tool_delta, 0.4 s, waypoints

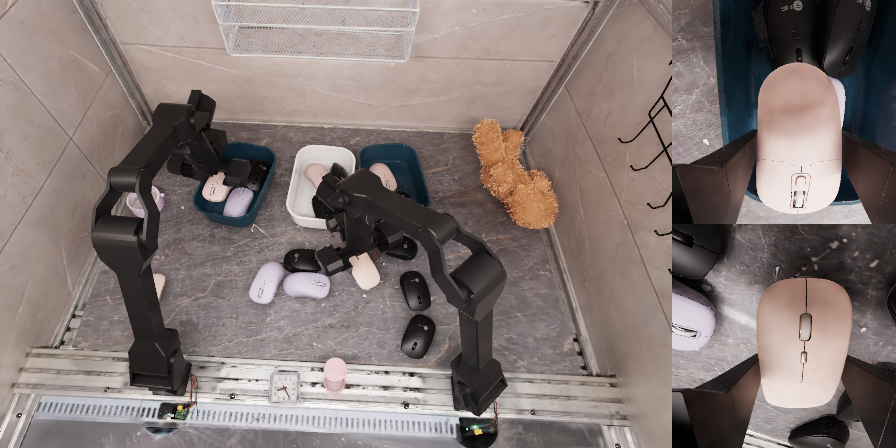R 68 761 358, 8 99 -15, 89 0 46, 51. L -278 724 564, 5 99 16, 97 -1 -23, 54. Camera 821, 1 85 52, 100 -2 0

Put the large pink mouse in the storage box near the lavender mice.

R504500522500501500489 L497500518500500499486
